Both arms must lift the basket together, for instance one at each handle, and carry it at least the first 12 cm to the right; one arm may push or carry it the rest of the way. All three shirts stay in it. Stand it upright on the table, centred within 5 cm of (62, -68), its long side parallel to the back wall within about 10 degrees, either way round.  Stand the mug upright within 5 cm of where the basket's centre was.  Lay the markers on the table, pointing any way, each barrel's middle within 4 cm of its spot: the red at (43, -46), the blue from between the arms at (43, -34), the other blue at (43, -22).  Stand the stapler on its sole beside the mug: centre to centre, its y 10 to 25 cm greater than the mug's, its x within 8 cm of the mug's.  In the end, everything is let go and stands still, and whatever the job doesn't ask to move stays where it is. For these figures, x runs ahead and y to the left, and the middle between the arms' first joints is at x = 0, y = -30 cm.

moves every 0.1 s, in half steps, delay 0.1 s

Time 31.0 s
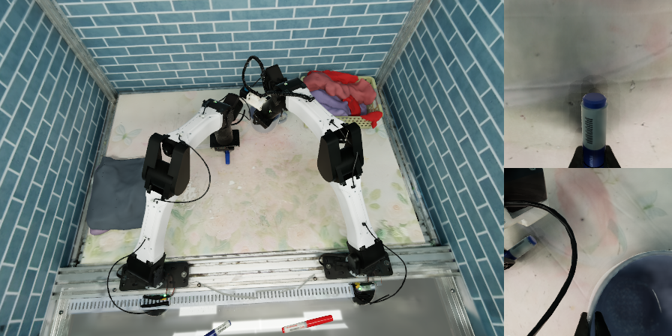C563 R500700393453586519549507587006 L474718372500600507600500507016

R480516519516490505494 L502508499
R487514509511492503494
R491510500505492502494
R494510496502494499494
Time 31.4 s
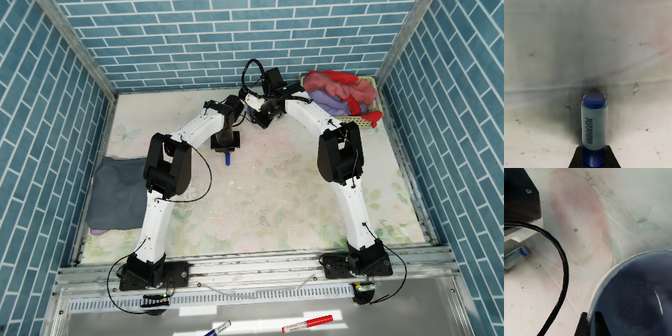C563 R498702396450583525547502588006 L474719372499600507600501506016

R496508493500494500494
R495508491499494498494
R495508491499494498494
R495508491
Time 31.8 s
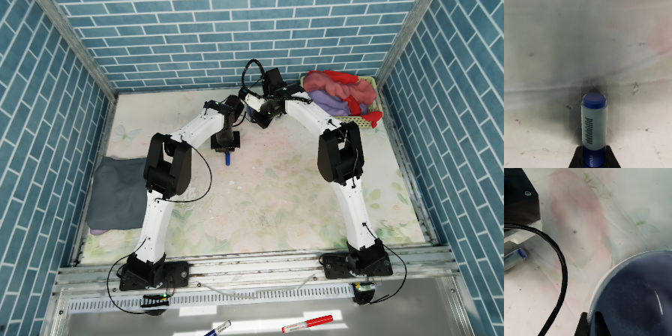C563 R498702397450583525547501588006 L474719372499600507600501506016

R496508493
R496508493
R496506493
R497506495
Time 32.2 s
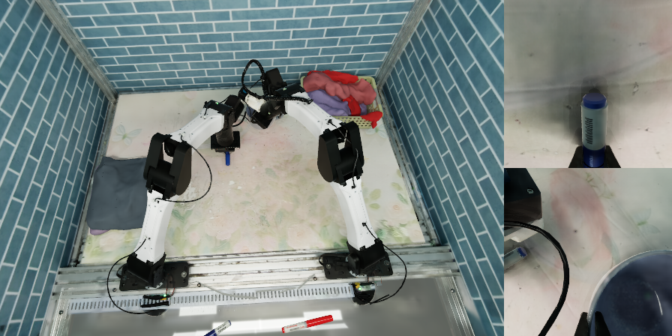C563 R498702397450583525546501589006 L474719372499600507600501506016

R497506495
R497506495
R497506495
R497506495
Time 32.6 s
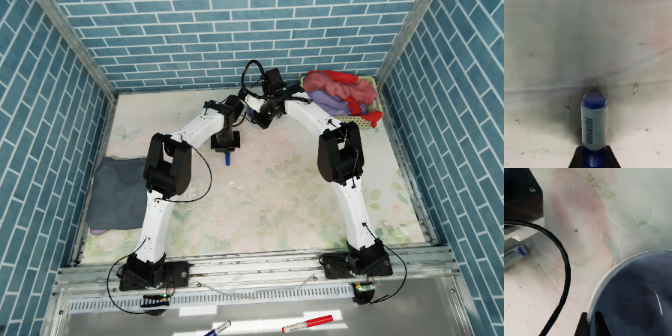C563 R498703396450583525545500589006 L474719372499600507600501506016

R497504495
R497504495
R498504496
R498504496
R498504496
R498504496
R498504496
R498504496
R498502496498500501540 L500500500500500500534
R499500498500500500540 L500500500500500500534
R502496504502500499531 L501478497500500500527
R511488517506504499506 L501456497
